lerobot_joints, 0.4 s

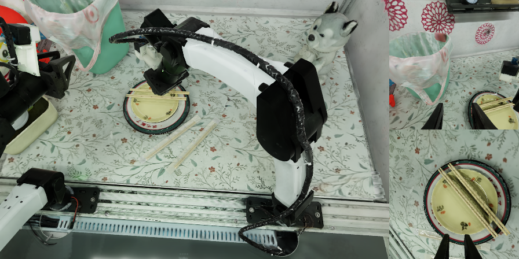R joints 46 113 99 -56 -13 2, 294 54 141, 11 40 -91, 74 -65 -19, 17. L joints -6 34 36 -18 9 2, 268 250 278, 93 -26 -26, -27 -96 0, 36. Camera -98 -76 717, 43 3 -90, 6 -100 -1
{"right_j1.pos": 46.1, "right_j2.pos": 113.4, "right_j3.pos": 98.5, "right_j4.pos": -55.7, "right_j5.pos": -12.6, "right_j6.pos": 2.3, "right_grip.pos": 18, "left_j1.pos": -5.8, "left_j2.pos": 34.2, "left_j3.pos": 36.2, "left_j4.pos": -17.6, "left_j5.pos": 8.8, "left_j6.pos": 2.4, "left_grip.pos": 39}

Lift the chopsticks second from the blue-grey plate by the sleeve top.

{"right_j1.pos": 44.2, "right_j2.pos": 104.9, "right_j3.pos": 87.8, "right_j4.pos": -64.2, "right_j5.pos": -1.8, "right_j6.pos": 43.4, "right_grip.pos": 28, "left_j1.pos": -5.8, "left_j2.pos": 34.2, "left_j3.pos": 36.2, "left_j4.pos": -17.5, "left_j5.pos": 8.8, "left_j6.pos": 2.4, "left_grip.pos": 39}
